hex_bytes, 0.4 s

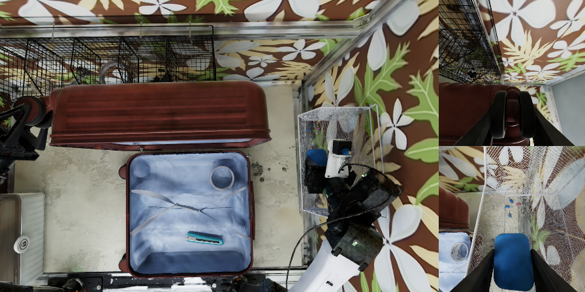R 266 651 4, -3 79 61, 100 4 -1, 53. L -352 450 95, 64 2 77, 0 -100 2, 46. Camera 933, 0 100 7, 100 0 0

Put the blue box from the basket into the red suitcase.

8F563E64984A8F87817AF80280080280D800809FBD
